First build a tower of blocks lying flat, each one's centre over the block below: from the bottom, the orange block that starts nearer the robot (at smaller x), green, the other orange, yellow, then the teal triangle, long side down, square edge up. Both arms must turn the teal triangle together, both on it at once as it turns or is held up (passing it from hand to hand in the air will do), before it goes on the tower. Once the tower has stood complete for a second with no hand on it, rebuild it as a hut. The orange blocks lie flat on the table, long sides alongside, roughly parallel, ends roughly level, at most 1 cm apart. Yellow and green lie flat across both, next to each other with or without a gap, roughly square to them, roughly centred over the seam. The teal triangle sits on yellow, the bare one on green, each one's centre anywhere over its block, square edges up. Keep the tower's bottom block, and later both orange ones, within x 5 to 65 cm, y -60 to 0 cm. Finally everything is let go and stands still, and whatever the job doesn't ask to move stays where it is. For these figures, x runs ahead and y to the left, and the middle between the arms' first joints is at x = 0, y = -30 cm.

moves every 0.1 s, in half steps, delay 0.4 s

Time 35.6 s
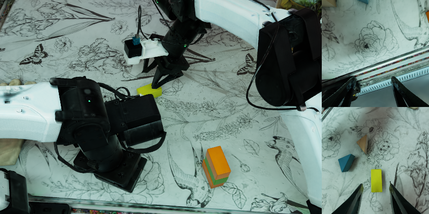C557 R493662377449583477460500592053 L478657311505600502591496458073

hold
R496530499500498500500
R490560496500494500500
R489568494500492500500
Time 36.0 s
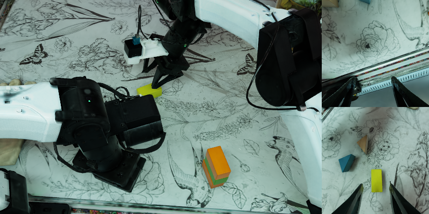C557 R493663377449583477460500592053 L477657312505600502591497458073

R493570493500494500500
R496560496
R497544500
R497538503
R499528501503498500493
R500520500500500500493
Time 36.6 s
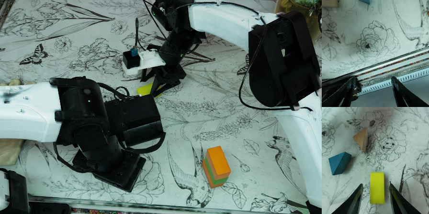C557 R492672375450583475457502590053 L477657312505600502591497458073

R501514499
R501510499
R501508499
R503508497
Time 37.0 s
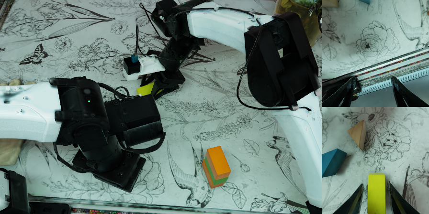C557 R491676376450583476457500590047 L477657312505600502591497458073

R501508496500500500486
R501508496500500500486
R501502499500500500460
R499496501500500500467
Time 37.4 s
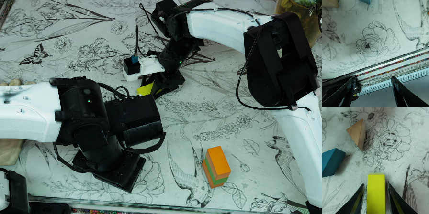C557 R491676376450583476457500590047 L477657312505600502591497458073

R503470497500500500472
R506446494500500500472
R517424480501504501472
R527402470504506501490
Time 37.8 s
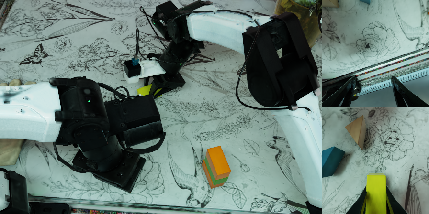C557 R491678376450583476457500590029 L477657312505600502591497458073

R530396470506506503490
R534398469507508504490
R544416462506508503490
R553428449503510500490
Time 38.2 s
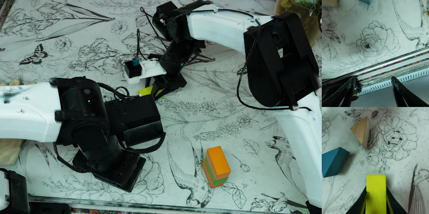C557 R494675372451583473457504590029 L477657312505600502591497458073

R552430450504510501490
R554430454507512504490
R556434457507512504490
R559442454506512503490 L504500516500496500500
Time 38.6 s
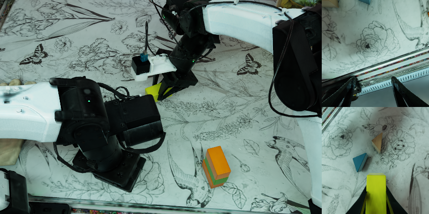C557 R499663364451583474458503591029 L477657312505600502591497458073

R559448454506512503490 L509500528499490501500
R558452450506512503490 L512500540499486501500
R561456447506512503490 L521498552497484500500
R561460447506512503490 L529492562499484499500
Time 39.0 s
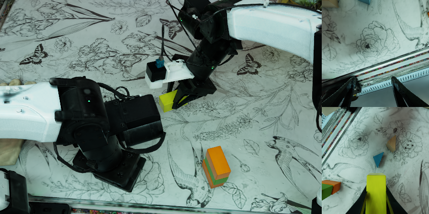C557 R507655354450583476461502592029 L477657312505600502591497458073

R559464449506512503490 L531490565499484499500
R561470447504510501490 L534492573496482499500
R563474442503510500490 L534496579496478499500
R561478442501510499490 L533496580494478500500
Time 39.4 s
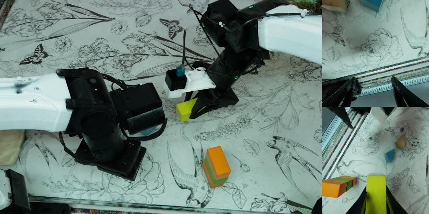C557 R515651345449583479464502593029 L478658318502600502594498467073

R558484445501510499490 L532500579496478501500
R551490452501508499490 L529502573496480501500
R545494457500506500490 L523504565496480501500
R538496467 L517506551496484501500
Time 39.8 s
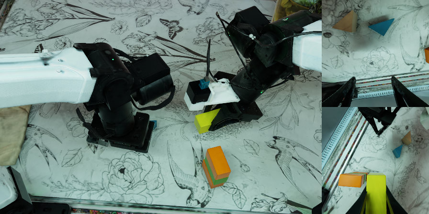C557 R526647334447583482469500595029 L482658331501600501598499481073

R530496476503504500490 L514508540496486501500
R523496480 L513510532494486500500
R517496483 L511510528494486500500
R515498487 L511508525494488500500
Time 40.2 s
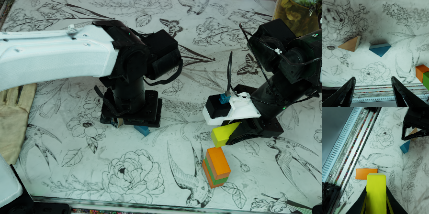C557 R532647327447583484472501596029 L486659342501600501600499491073

R516498490 L513508524497490500500
R514498491 L511508523497490500500
R514496491 L510508521497490500500
R514496491501504501490 L510508524497490500500
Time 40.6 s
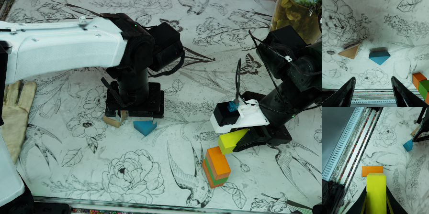C557 R534647325447583484472500596029 L487660346500600500600500496073

R513496493 L510506521497492500500
R511494494 L509504517497494500500
R507494496 L506502511497494500500
R507494496 L506502508
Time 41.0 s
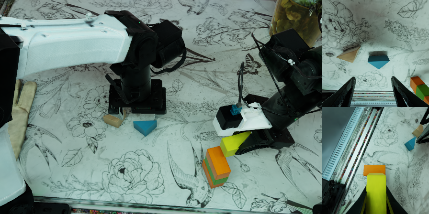C557 R535648324447583484472500596029 L488661349499600499600501500073

R506494497 L504502507
R506492497 L504502507
R503492497 L501502504
R503496497
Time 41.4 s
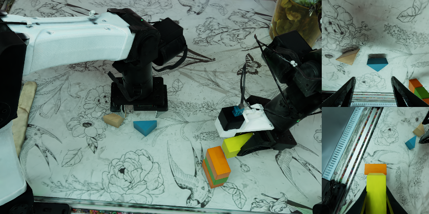C557 R536648323447583485473501596029 L489661350499600499600501501073

L499500496
hold
hold
hold
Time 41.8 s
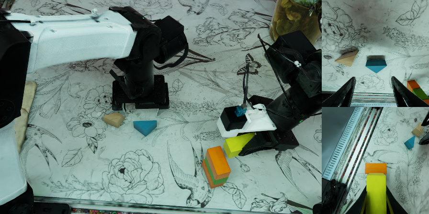C557 R537647323446583486474499596029 L489662352500600499600500503073

hold
hold
R479506493 L504522501
R463512489501500499490 L507538501
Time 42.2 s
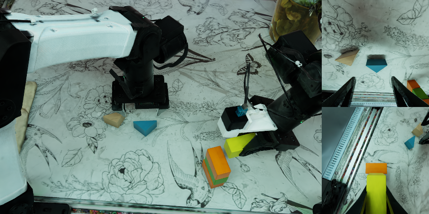C557 R537647323446583486474500597029 L489662351499600498600501503073

R453514488 L510550501501498499500
R458516497 L508552500
R469518509506508497490 L506546500
R479518513506508497490 L507536501
R482518513507506496490 L506532500
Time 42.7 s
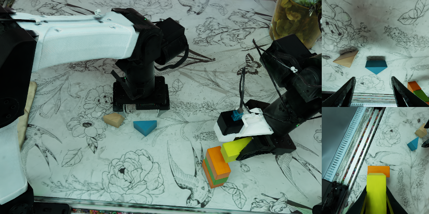C557 R533649319447583483471502596029 L490665351499600497600501504073

R487514513507506496490 L504524499
R490516513507504496490 L503524497
R494518514504504496490 L500524497
R496520513504502496490 L500528497
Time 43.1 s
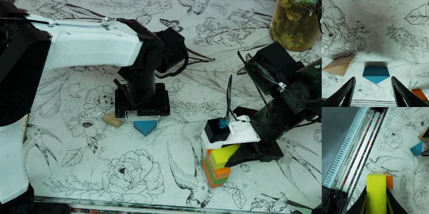C557 R530651319446582483472502596029 L490670352499600497600501505073

R494520511504502496490 L499528496
R496516510504502496490 L500522494
R496512510506502497490 L500516494
R497508511507502496490 L500512494
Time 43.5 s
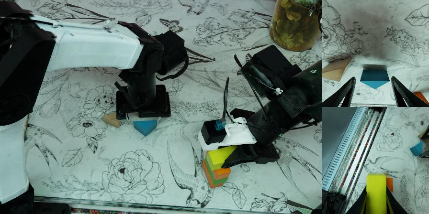C557 R529653319446583484474501596029 L490672352500600498600500505073

R496508510504502496490 L499512496
R496506510506502497490 L497512494
R496506510506502497490 L497508494
R497506508504500496490 L500504497
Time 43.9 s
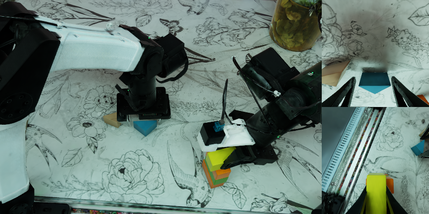C557 R529654319446582484474502597029 L491674352500600498600500505073

R500504506
R501502504
hold
hold
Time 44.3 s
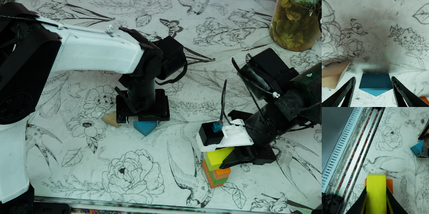C557 R528655320446583486474500597029 L490675352500600498600500505073

hold
hold
hold
hold
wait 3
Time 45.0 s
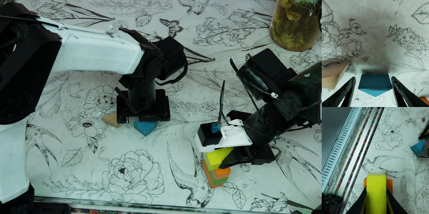C557 R528655320447584486474500597029 L490675352500600498600500505073

hold
R500500500500500500504 L499500499499500501488
R499504499 L499502499499500501488
R499502499499500501518 L499500499499500501460
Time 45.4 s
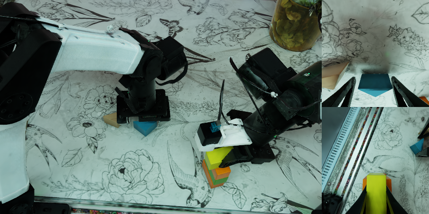C557 R528655320448584486474500597029 L490675352500600498600500505073

R499502499499500501518 L499500499499500501460
R499474499500500500512 L500476497494498497460
R499446499 L501454499491496494460
R497426500510496496500 L506432497482490485460
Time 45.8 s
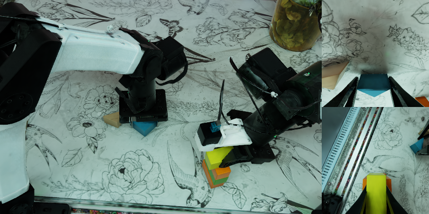C557 R528655320448584486474500597034 L490675352500600498600500505060

R499422496517492491500 L514416497473486473490
R501436490527488481500 L514410494467482468490
R503448492532486476500 L515404487463480463490
R503456497537486472500 L521404479463482461490
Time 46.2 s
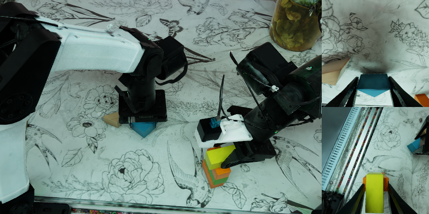C557 R528649322448585488474498597046 L491672350501600493600500505060

R501458507541488470500 L525402474462482459490
R499458513544490470506 L530402470462482459490
R494460517545490469506 L534402469462480459490
R492464520545490469506 L538404467460480458490
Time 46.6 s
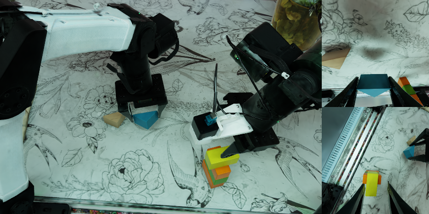C557 R525638321456590497463485592046 L492663350516596477598488518060

R489464523545490469500 L539404466460478458490
R486466526547492470500 L544404464460478458490
R483466528549490470500 L546406464460476458490
R492478525535496479500 L538420476472482466490
